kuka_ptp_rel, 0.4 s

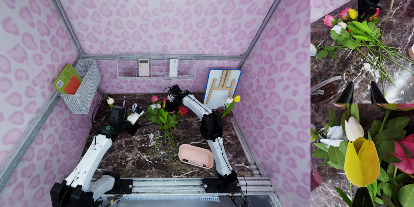R joints 25 139 127 -56 -22 32, 477 -13 95, 16 47 -87, -1 -88 -48, 1. L joints -14 64 57 -40 22 22, 286 165 225, 52 -52 -68, -71 -71 0, 27. Camera -103 68 885, 63 0 -77, -1 -100 -1

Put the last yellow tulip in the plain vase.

R: PTP_REL {A1 -0.14, A2 -1.83, A3 -1.27, A4 -0.04, A5 0.75, A6 -0.29}
R: GRIP(0.0)
L: PTP_REL {A1 -1.20, A2 1.51, A3 0.88, A4 0.36, A5 -1.53, A6 -2.35}
L: GRIP(27.3)
